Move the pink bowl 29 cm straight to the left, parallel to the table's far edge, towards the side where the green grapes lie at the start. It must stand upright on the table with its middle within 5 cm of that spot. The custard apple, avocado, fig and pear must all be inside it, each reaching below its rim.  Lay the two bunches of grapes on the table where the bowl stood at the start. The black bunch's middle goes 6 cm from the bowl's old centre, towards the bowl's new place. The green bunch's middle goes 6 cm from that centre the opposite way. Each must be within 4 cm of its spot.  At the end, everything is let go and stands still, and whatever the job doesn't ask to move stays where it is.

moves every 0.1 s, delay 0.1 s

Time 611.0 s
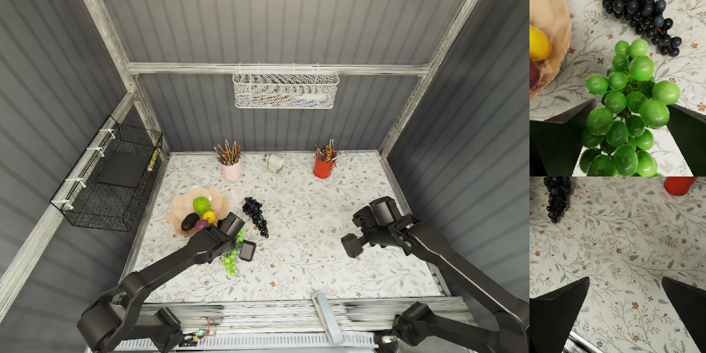C551 R572678334473585545586501551086 L475700336514590541595500469069

L554486536
L555493535500498499500
L555497535
L555504536500498499500
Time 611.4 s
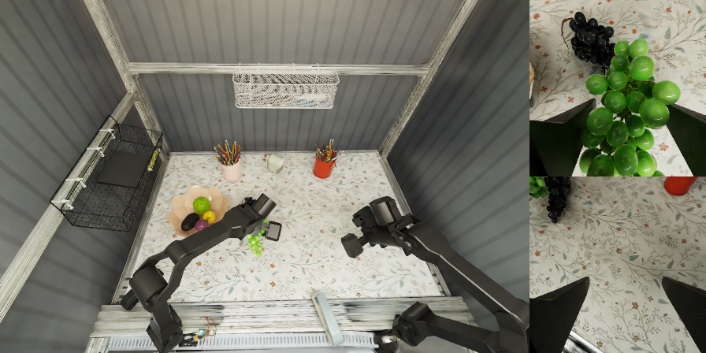C551 R572678334473585545586501551086 L497697351513590541596499472069

L554507536
L547517535
L540526534501498500500
L525530531
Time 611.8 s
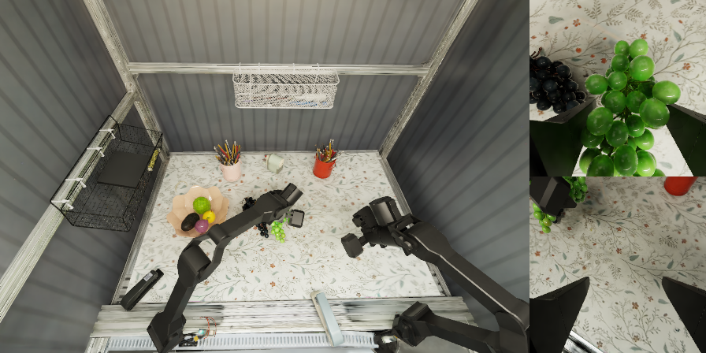C551 R572678334473585545586501551086 L517703365512590541596499473069

L514530526
L505524516
L503519508
L500512502
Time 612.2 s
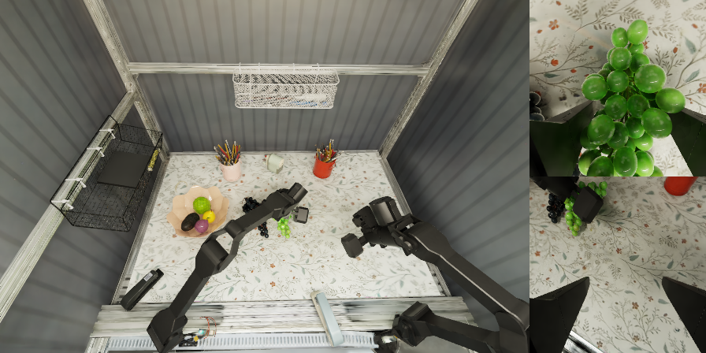C551 R572678334473585545586501551086 L522714373512590542597499475069

L500505500
hold
hold
hold
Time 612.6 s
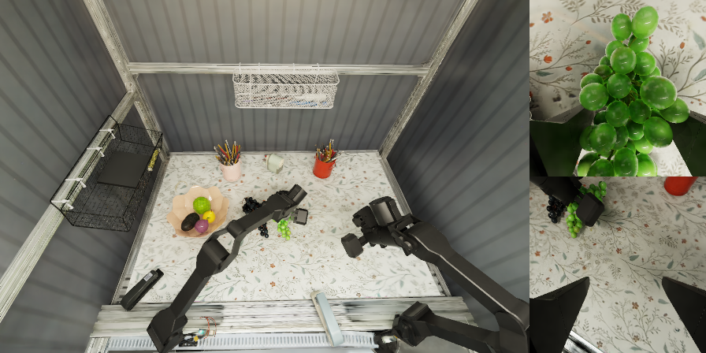C551 R572678334473585545586501551086 L522716373511590542597500475069

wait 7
L500500500500500500518
L500500499500500500518
L500499499500501500512
hold
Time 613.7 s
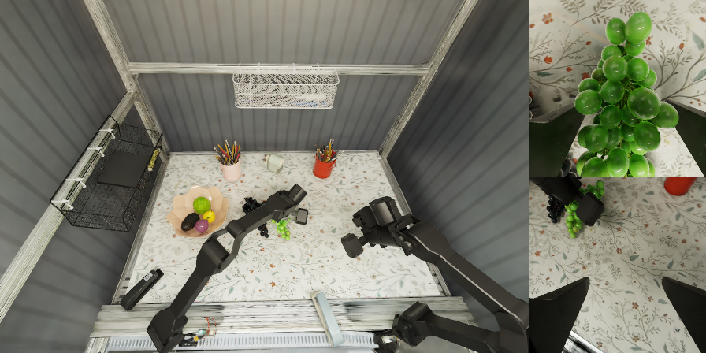C551 R572678334473585545586501551086 L522716373511590542597500475088

L498484495
L496470491
L490449483
L483438477
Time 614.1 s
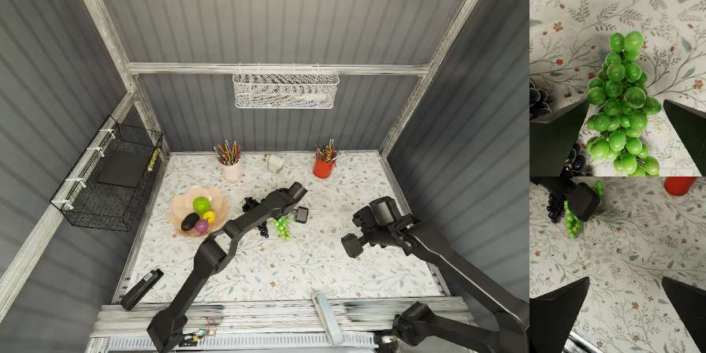C551 R572678334473585545586501551086 L521708371512590542597500474086

L473448470
L467459466
L470480471
L476492477
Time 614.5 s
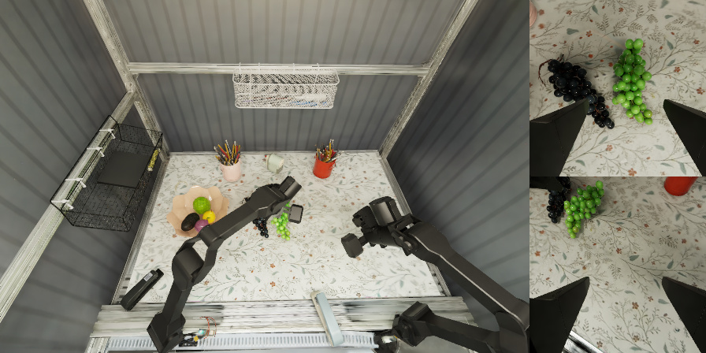C551 R572678334473585545586501551086 L511688360512590542596500474086

L488499488
L496500496
hold
hold
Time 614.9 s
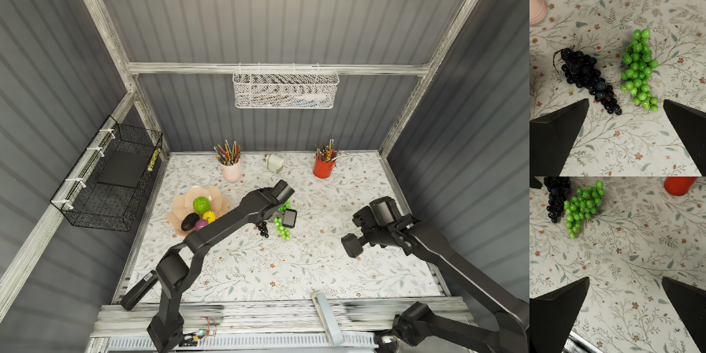C551 R572678334473585545586501551086 L507687356512590542597500474086

hold
hold
hold
hold
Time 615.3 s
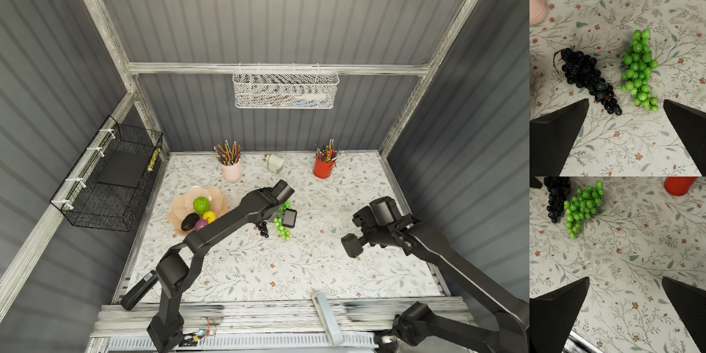C551 R572678334473585545586501551086 L507687356512590542597500474086

hold
hold
hold
hold
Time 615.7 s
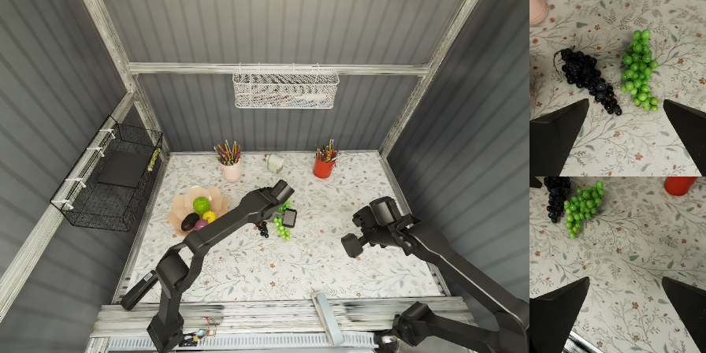C551 R572678334473585545586501551086 L507687356512590542597499474086

hold
hold
hold
hold
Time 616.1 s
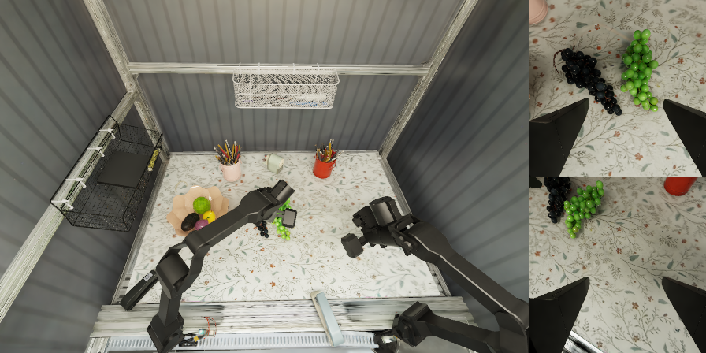C551 R572678334473585545586501551086 L507687356512590542597499474086

done
